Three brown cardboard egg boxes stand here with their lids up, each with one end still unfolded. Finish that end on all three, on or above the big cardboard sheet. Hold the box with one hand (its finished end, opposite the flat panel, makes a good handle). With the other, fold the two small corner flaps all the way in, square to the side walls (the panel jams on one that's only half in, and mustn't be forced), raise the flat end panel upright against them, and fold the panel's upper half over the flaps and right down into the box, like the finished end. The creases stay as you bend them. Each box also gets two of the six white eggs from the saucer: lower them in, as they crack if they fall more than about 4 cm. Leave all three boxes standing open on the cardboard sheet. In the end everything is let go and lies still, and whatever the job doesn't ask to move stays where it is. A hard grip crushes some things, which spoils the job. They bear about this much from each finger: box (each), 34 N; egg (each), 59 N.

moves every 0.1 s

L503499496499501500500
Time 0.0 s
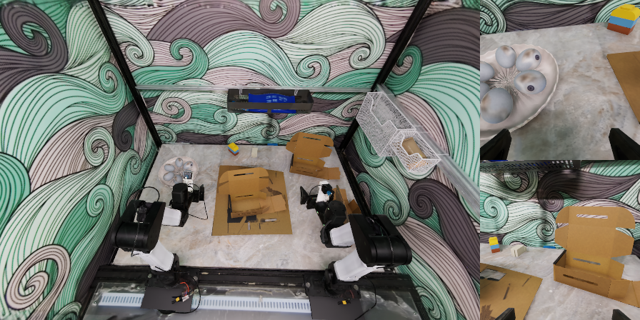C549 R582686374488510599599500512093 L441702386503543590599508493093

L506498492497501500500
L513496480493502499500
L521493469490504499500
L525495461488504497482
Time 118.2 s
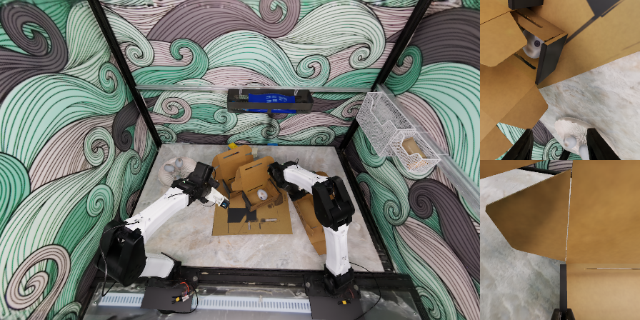C549 R577704372565575512521498402006 L468685370516582555444553437051

R501502502503500497500 L464507525496493500500
R501502502503500497500 L471506519497494500500
R501503502503500497500 L472506518497495500500
R501503502503499497500 L470507518496495499500
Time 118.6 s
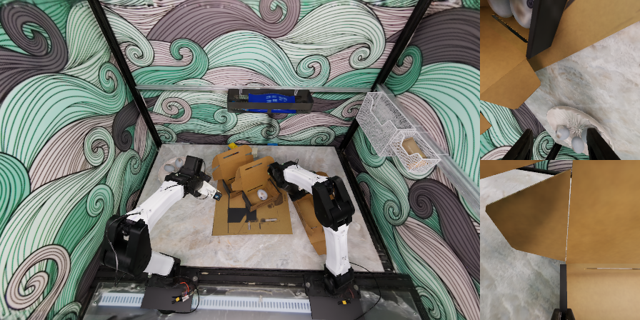C549 R577704372565575512520498402006 L458685378512583555449553432051

R501504502503499497500 L463508523495493499500
R501504502503499497500 L470508518496494500500
R501504502503499497500 L472510516495494500500
R501504502503500498500 L471512517494494500500
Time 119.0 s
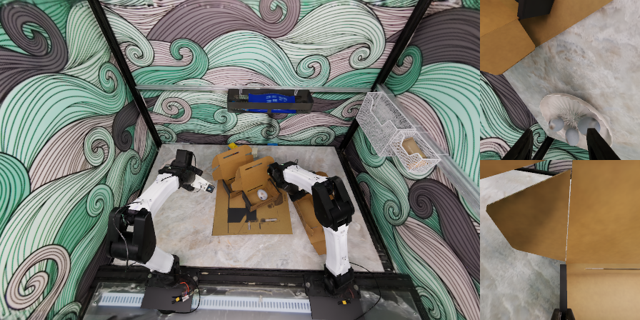C549 R577704372565575513521498402006 L449685384509584554454552428051

R501504502503500498500 L463513522494492500500
R501504502502500498500 L469513516494493500500
R501504502502500498500 L471514515494493500500
R501504502 L471515516493493499500
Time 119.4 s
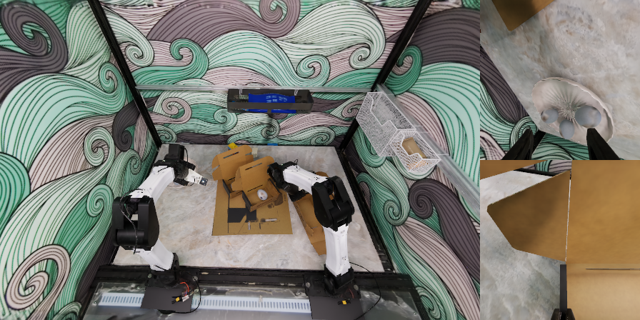C549 R577704372566574513521498402006 L439687391505585552460549423051

R501504502 L465517521492491499500
R500504502 L470517515493493499500
R500504502 L470518513493493499500
R500504502 L470518514492492499500
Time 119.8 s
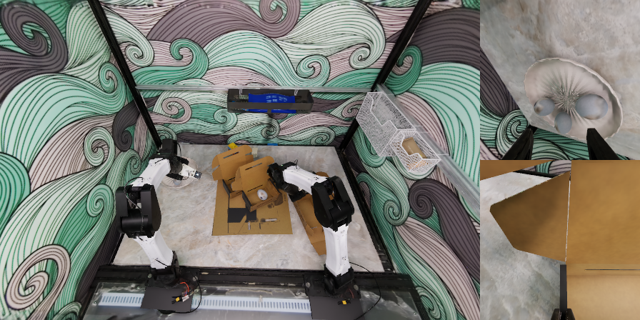C549 R578704372567573513521499402006 L428689399501587549468546417051

R500504502 L464519520492490499500
R500504502 L470519514492492499500
R500504502 L470521511491491499500
R500504502 L469521511491490499500
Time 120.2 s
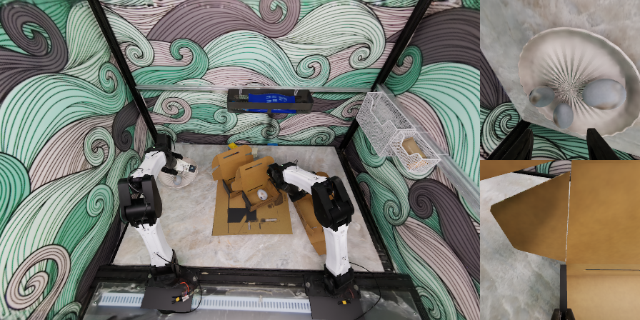C549 R578704372567573513521499402006 L419691407498589546474544414051

R500504502 L466521515491489499500
R500504502 L469522510491490499500
R500504502 L472522505491490499500
R500504502 L477520502491491500500
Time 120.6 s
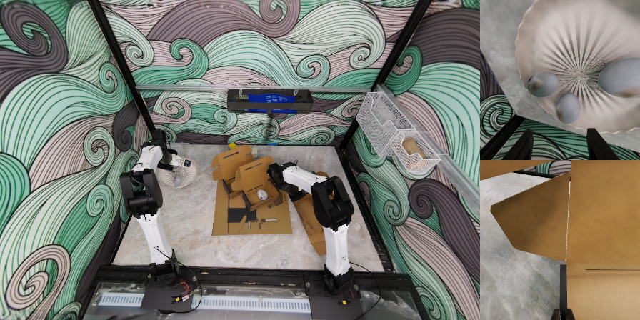C549 R578704372567573513521499402006 L411693414496590543480541411051

R499504502 L479519501492491500500
R500504502 L480519500492492500500
R500504502 L482519497492493499500
R500504502 L483519497493493499500
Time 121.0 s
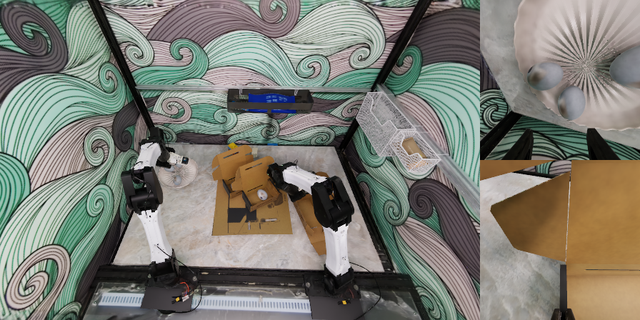C549 R578704372567573514521499402006 L407694417494591541484539410051

R500504502 L487518494493494500500
R499504502 L488518494494494500508
R500504502 L488518496494494500508
R500504502 L486518498494494500505
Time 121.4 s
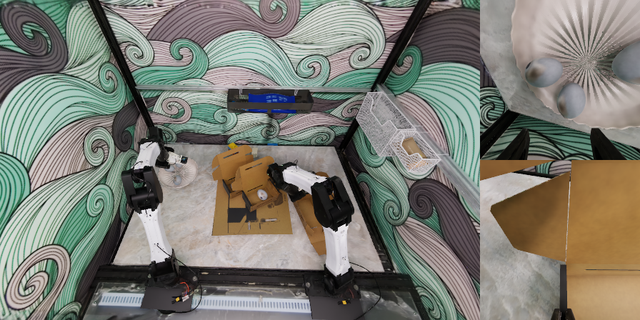C549 R578704372567573514521499402006 L406695417493592540485538409058

R500504502 L486518498494494500500
R499504502 L488518495494494500500
R500504502 L491517492494495499500
R500504502 L492516492494495499500
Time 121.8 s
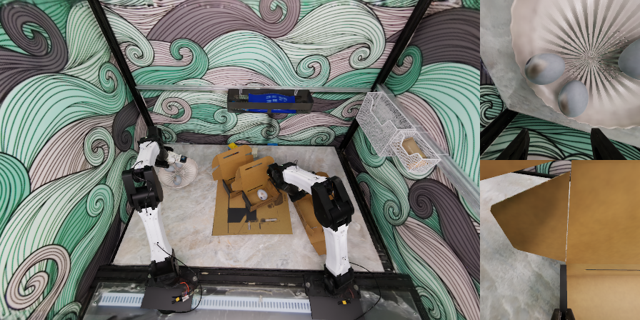C549 R578704372567573514521499402006 L404695418493592539487538408058

R500504502 L492516493495495500500
R499504502 L492516494495495500500
R499504502 L494515494495496500500
R500504502 L496511495496498500500
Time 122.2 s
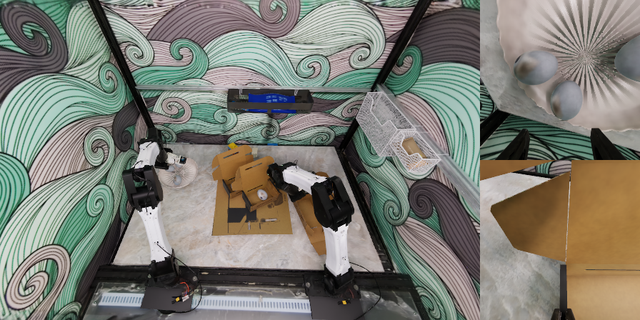C549 R578704372567573514521499402006 L403699417492593535490534407058

R500504502 L498505497
R500504502
R500504502 L500497500
R499504502 L500498500
R499504502 L500497501
R499504502 L500497501
R500504502 L500497501
R500504502 L500498501
R500504502 L500498501
R499504502
R499504502
R500504502
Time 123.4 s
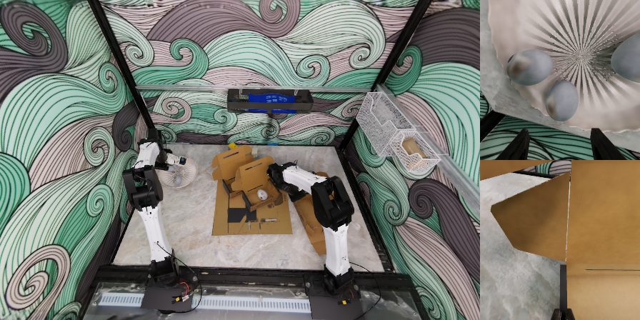C549 R578704372567573514521499402006 L402699417491594534490533406058

R500504502
R500504502
R499501502502500500540 L500503501
R499498502503500501540 L500506502
R500496502503500501523 L499515504498500499500
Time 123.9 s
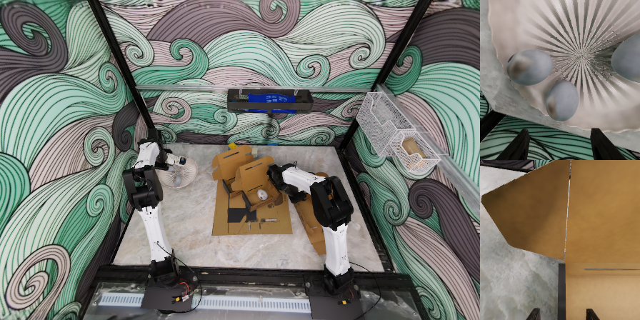C549 R578706372567573513521498402044 L402699417491594534490533406058

R499492504503500501500 L498524506497500499500
R498491504503500501500 L498532508496500499500
R499490504503500501500 L498537507495500498500
R498487504504500502500 L499531507496500499500
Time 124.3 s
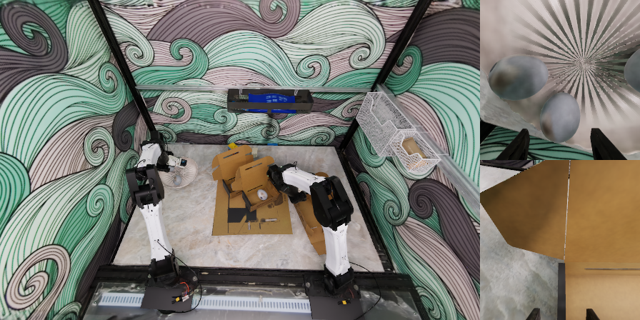C549 R578706372567573513521498402044 L401707419492595530491530405058

R498484504505500502500 L499523507
R497473504508499503500 L500515504
R495463504511499505500 L500511504
R493452502514496506500 L500509504
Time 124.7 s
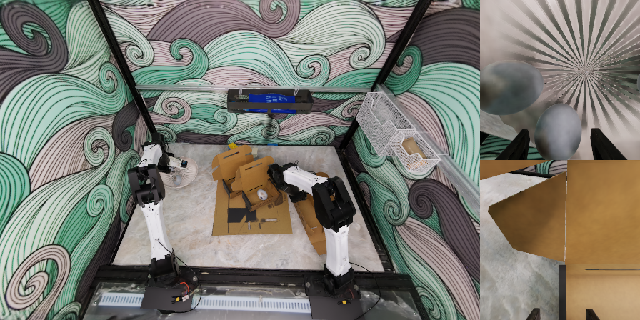C549 R578702372566574516521503402044 L401710420493595529491528404058

R490448501516493507500 L500509503
R489453498515488505500 L500508503499500499477
R489460498513483503500 L500508503499500499478
R491469498511478501500 L500505502500500500488
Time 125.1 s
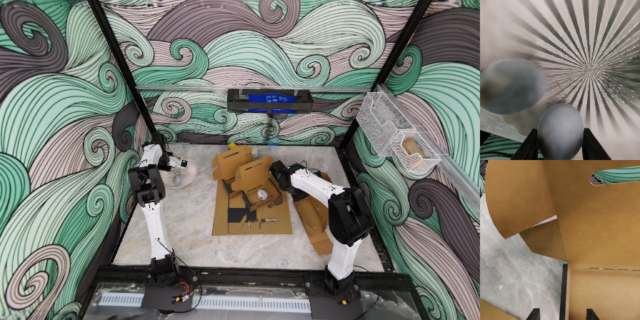C549 R575692369559575531530515406044 L401710421492595530491529405041

R491473500511474499500 L501502499
R491473502511471498500 L501492498502500500500
R489472504512470497500 L502482497503500500500
R487471506513470497500 L505470494505501500506
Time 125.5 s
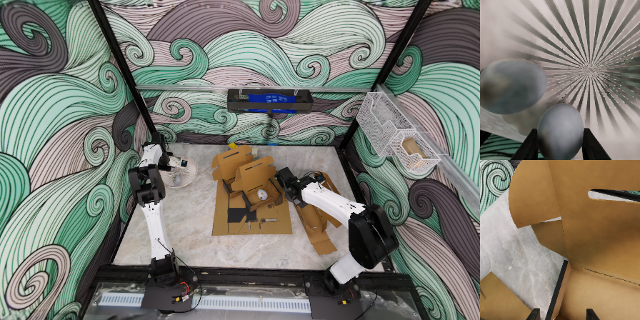C549 R575689365550572548553518417044 L401710420492595530491529405041

R486471506513469498500 L508457491507501500500
R485471506513470498512 L518451485507504497500
R484471506512470499512 L527448483508506495500
R484474508511476500507 L527458486507506494500
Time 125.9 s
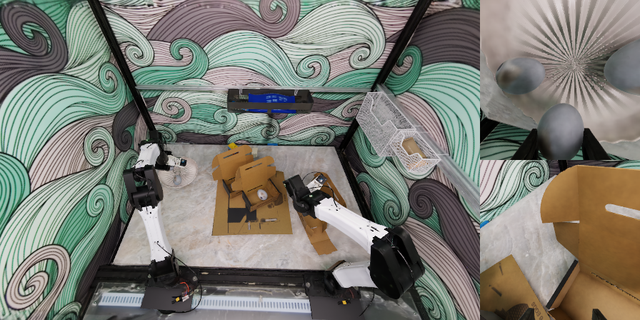C549 R573685363537567564573522435056 L404701415495594532491532406041

R484476508510478500500 L532471482504507492500
R486477507510480501500 L538480480502509490500
R487477504510479501500 L546483474500511489500
R488476505510483502500 L540481481501510491500
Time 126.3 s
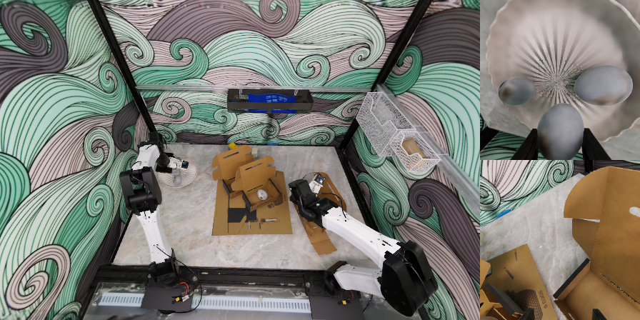C549 R571684362525565572584522450056 L412698408504595530489531406041

R489475506510483502500 L541477481502510490500
R488475506510483501500 L541478479503510489500
R489476504510481501500 L546480472501510488500
R489475504510484502500 L541481477501509490500
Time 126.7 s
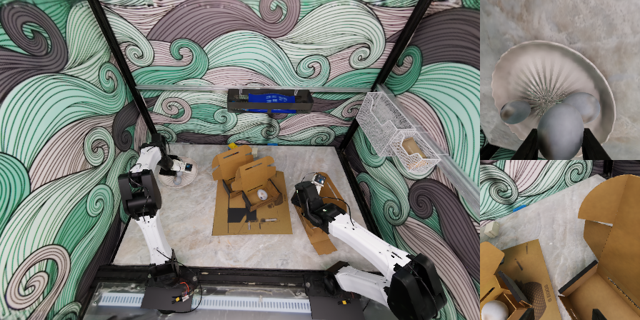C549 R570682361515563576590523463056 L421696401515595528485530406041

R489474504511483502512 L542480478502510489500
R488474503511482502512 L543482476501510488500
R488474502511481501506 L546483470500511487500
R488473504511483502500 L541483476501510489500
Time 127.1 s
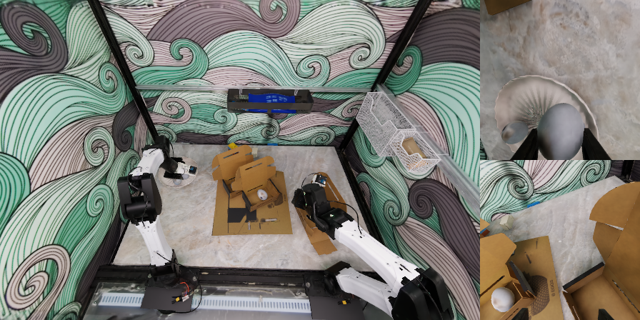C549 R569680359504562579594524476067 L431693394525593526481531407041

R487473504511482502500 L542482475501510491500
R487473502512481501500 L543483473501510493500
R487472501512480501500 L546484469501511494500
R487472502512483501500 L540484474501510495500
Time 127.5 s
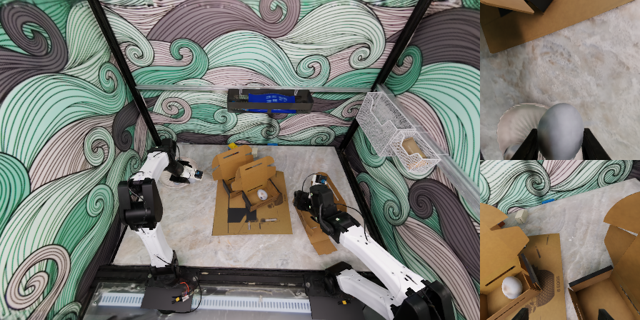C549 R568679358495560580596524488067 L440692388530593523475530408041

R487471502512482502500 L539485474501509498500
R487472501512481501500 L539487473501509501500
R488471499513480501500 L542488468501510504500
R487471500513482501500 L533488474501507504500
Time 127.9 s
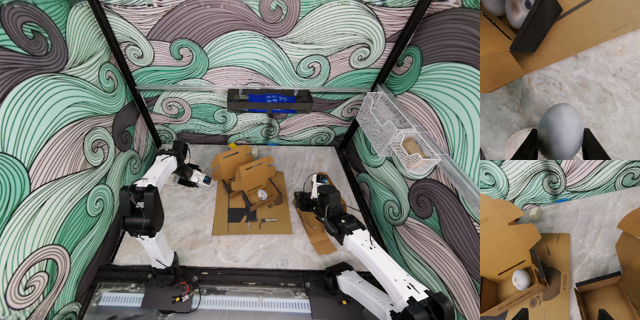C549 R567676357482558580597525503067 L454689379532593518463530412041

R487472499513481501514 L530489475501506507500
R487472499513480501514 L529491474501505510500
R487471498513479501508 L532493469501506512500
R487471498513481501500 L528493472500505510500
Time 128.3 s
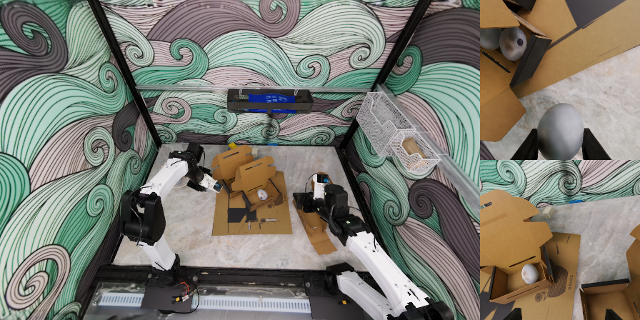C549 R566675356472555578595525517080 L465687372525595517452527417040

R486471496513480501500 L524492473501504510500
R486470495513479500500 L524493473501504512500
R486469494514478500500 L528491470502505513500
R486469495513481500500 L525491473502505511500
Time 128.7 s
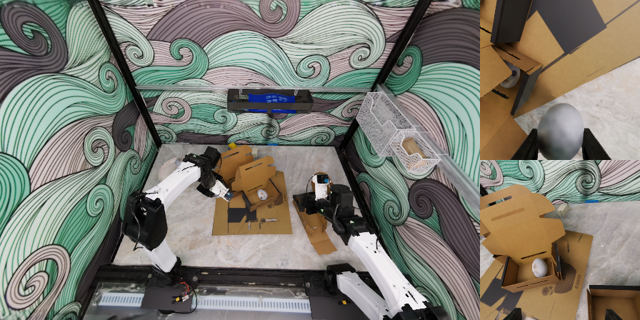C549 R565674354460554575592525531080 L475687364515598514442520421040

R485464493514480500500 L523489476502504510500
R485460491515479500500 L524487479503504511500
R486456490517478500500 L530486478503506512500
R487459492516481500500 L524490482502505510500
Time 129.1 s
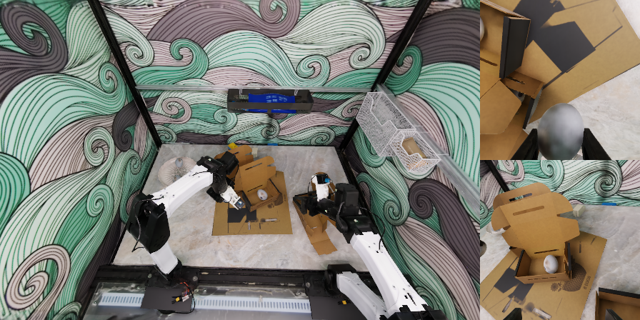C549 R563671352449551570586524545080 L485684358507598516433517428040

R485457487516480500500 L524499488500505510500
R483454483516477500500 L526504494498506510500
R485453482516478500500 L529504497499507509500
R484453480516477500500 L534506503498510506500
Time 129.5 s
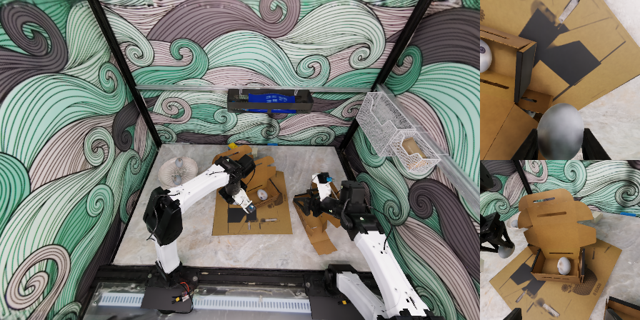C549 R560664348439547564578522559080 L496685357500599514426510433040

R483456477515477500500 L531508509496511505500
R483457475514476500500 L532509516496512504500
R486464481513481500500 L522508510496510503500
R487466480513481500500 L520509508495511503500
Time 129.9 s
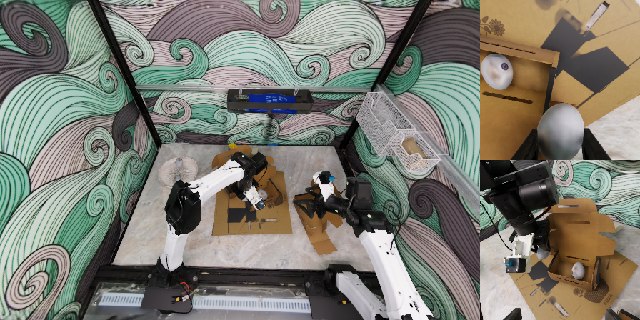C549 R557656343429544555567517572080 L505689363499599512421507439040

R487466478513480500500 L522509508493512502500
R487461477513479500500 L530512514493514501500
R488465481513482501500 L522512508493511501500
R487466478513481501500 L516513502492511503500
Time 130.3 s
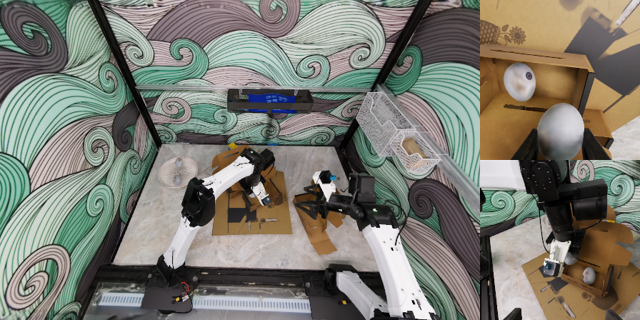C549 R554651339422543546556514582080 L514693370500600509415505447040

R488467476512481501500 L512511499492510503500
R488464476513480502500 L514509500493509503500
R489467479512483502500 L509509496493507503500
R490472479511485503500 L503508492493506503500
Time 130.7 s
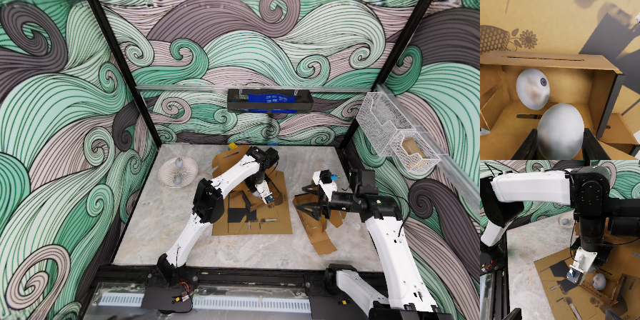C549 R552646335417543536544511589080 L519696374500600506412503452040

R491474481510487503500 L498506489494505503500
R491474483511488503500 L499504489495504503500
R492474485511489503500 L501505491496503503500
R492475485510489503500 L501506492496503502500
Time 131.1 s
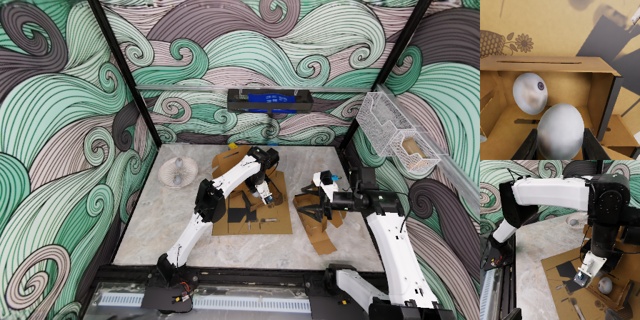C549 R551644332415543530537509593080 L519697373498600504412501453040

R493477488509491504500 L500505492496503502500
R493477488509491504513 L499503491496503502500
R493477487509491504513 L500503491496502502500
R493476488510492504507 L500503491496502502500
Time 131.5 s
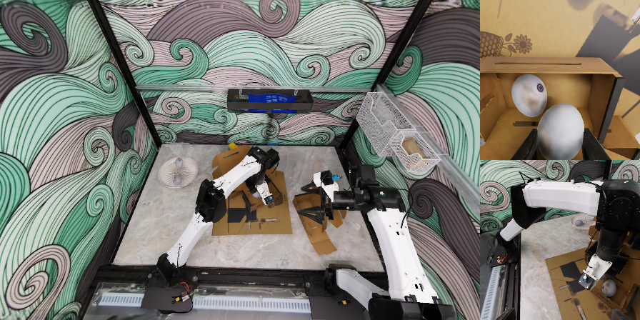C549 R551642331414543526532508594092 L519698373498600503411500454040

R494478490509493504500 L500502492497502502500
R494481491509495504500 L499502492497502501500
R494481493508495505500 L500500494
R494482493508496505500 L501500495
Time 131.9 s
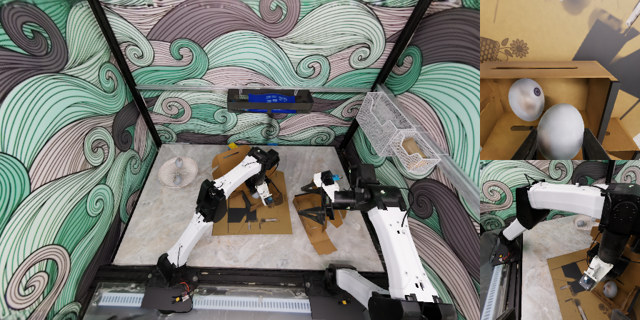C549 R551642330413543525531507595092 L519698372497600501411498455040

R494482493508496505500 L501500496
R495483494508496504500 L500500498
R497487496507497503500
R499493499504498501500
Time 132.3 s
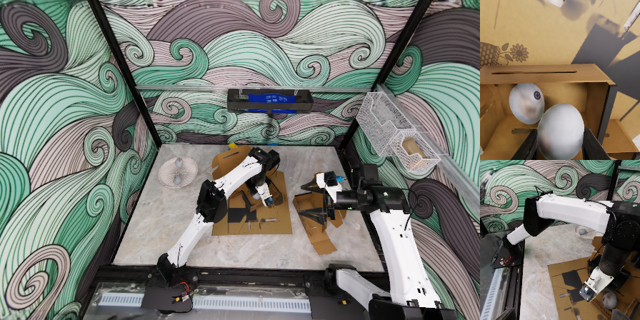C549 R549637328411538525527502596092 L519698371497600500410498456040

R500499500
hold
hold
R500502501
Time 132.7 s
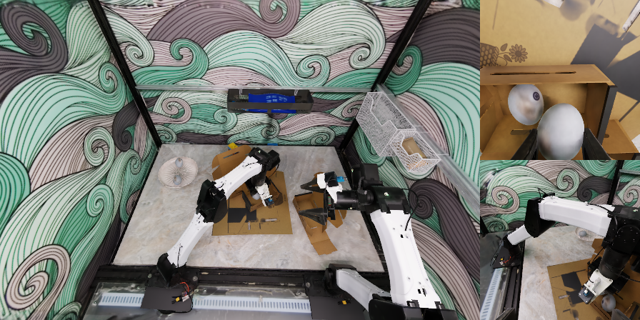C549 R549637328410537524526500597092 L519698371497600500410497456040

R500502501
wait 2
L499502500
L499505500500500501500
L500510500499500502500
L502510503500500501500
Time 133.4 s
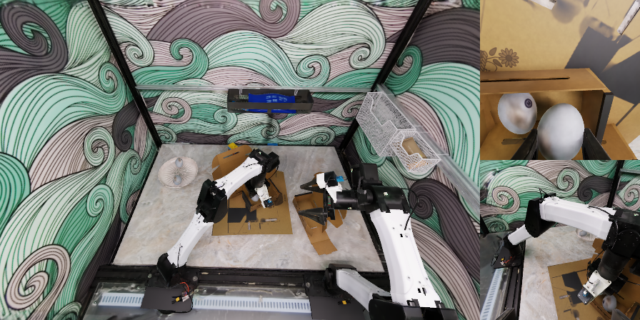C549 R549637328410537524526501597092 L518701370494600498410494456040

L501515503499500502500
L500520503498499503500
L500520503498499503500
L500515503
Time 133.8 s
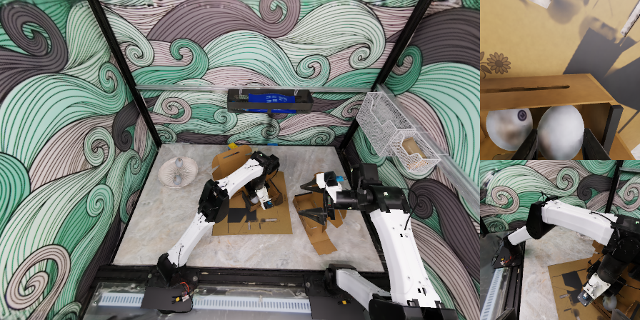C549 R549637328411538524527501596092 L518705370492600495411490456040

L501508503500500501514
L502503503501500500510
L502503503501500500505
L502503504
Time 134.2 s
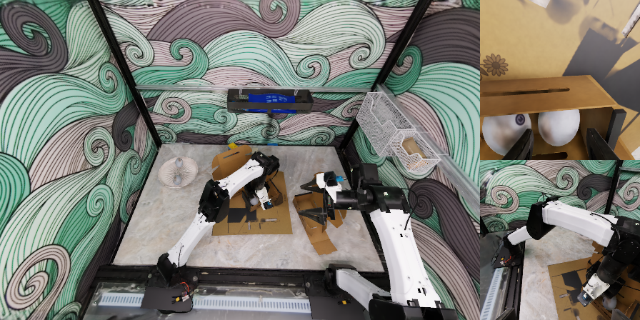C549 R549637328411538524527501596092 L518706369491599495411490456051

L502503504
L502503503
L500505501
L500503501
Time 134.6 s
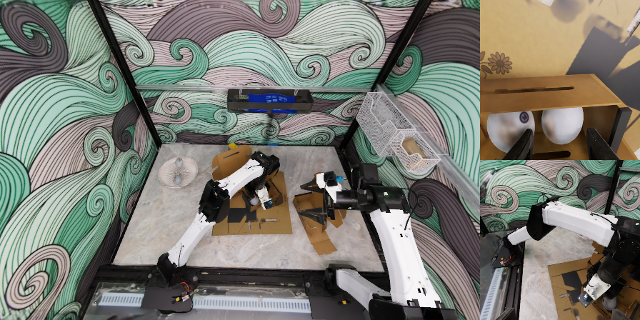C549 R549637328411538524527501596092 L518706370492600495411491456051

L501499502501500500500
L504486501503500497500
L506475499505501496500
L513467501508501491500
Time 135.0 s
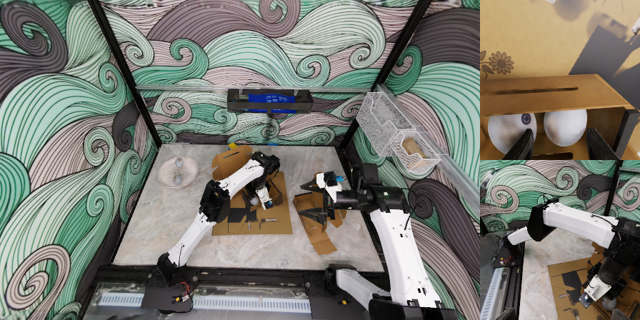C549 R549637328411538524527501596092 L519706371492600496411491456051

L521459503510501486500
L532461508513499479500
L541469513513498474500
L546482516512497472500
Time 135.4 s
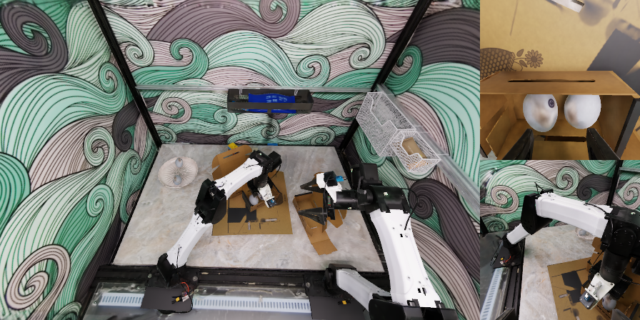C549 R549637328411538524527501596092 L525700372506600504410507457051

L553489521512497471500
L553491522511498475490
L553487522511499478490
L546488519508500483495
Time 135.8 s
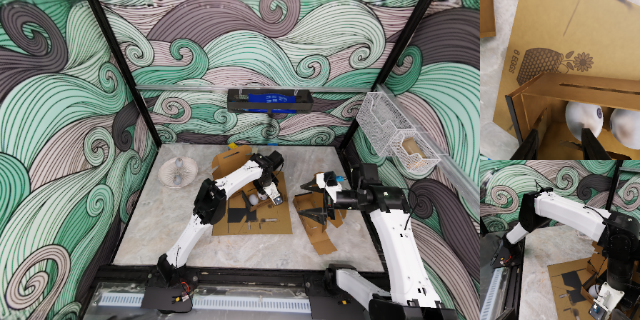C549 R549637328411538524527501596092 L534702377521597512413524457041

L538498515505500488500
L524509508501500493500
L514514502499499497500
L510510500499499497500
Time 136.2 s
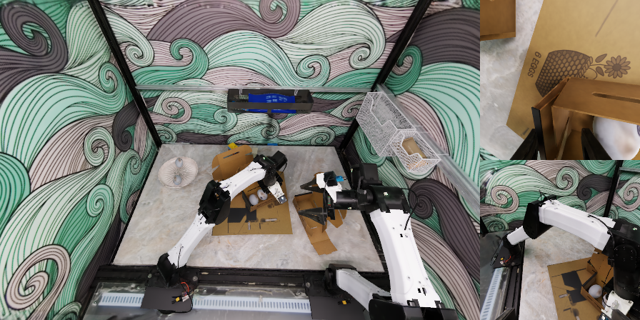C549 R549637328411538524527501596092 L541705380527595514414530458041

L510506500499499497500
L506501498499499497476
L500499495498498498476
L500498495498498498487
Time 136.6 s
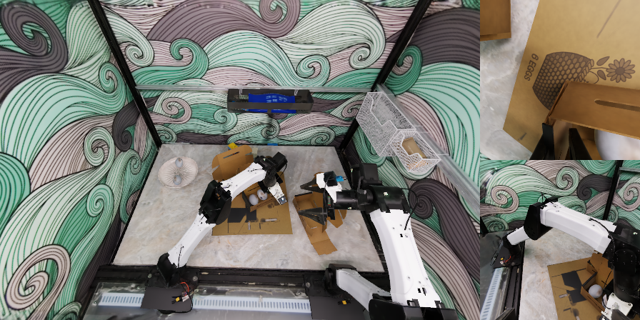C549 R549637328411538524527501596092 L541707380527595514414530458018

L500496495498498498500
L501490496499499497500
L501487496500499497500
L502480495500498496500
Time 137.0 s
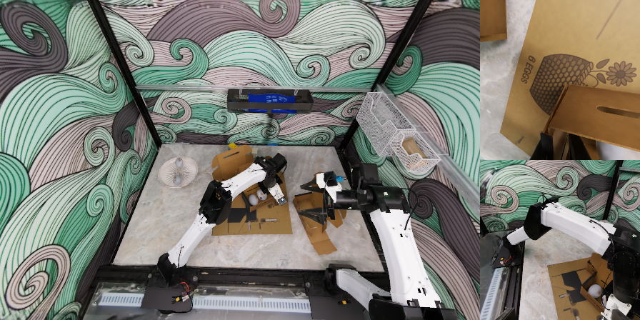C549 R549637328411538524527501596092 L541708380527595514414530458018

L503472494501498495500
L507464492499495492510
L512456489498492490510
L521455487495486487506
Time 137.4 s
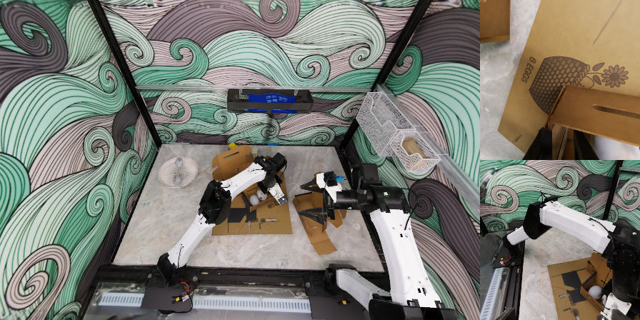C549 R549637328411538524527501596092 L541706379527596512417529453027

L530455486493483485500
L535460485490479483500
L535474483486477484500
L529494482482476487500
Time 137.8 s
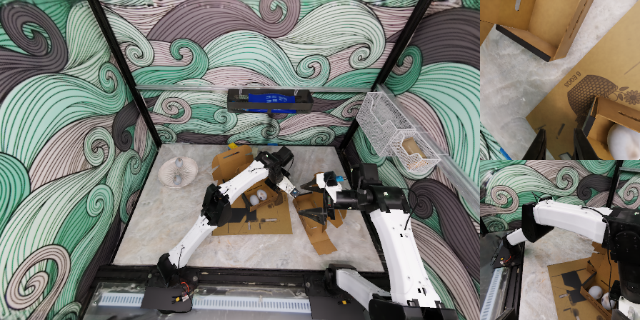C549 R549637328411538524527501596092 L551692376540591514432539438027

L526502482480476489500
L522501485480475488500
L523494489482475486500
L521492492484475485500
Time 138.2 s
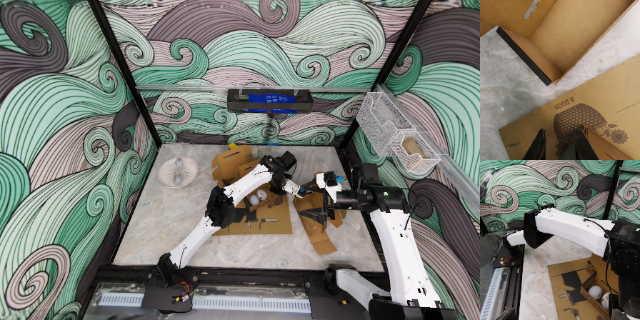C549 R549637328411538524527501596092 L555698372541591506448529420027

L522481495487474482500
L524470498489474479500
L528459501491474477500
L531455504493474475500
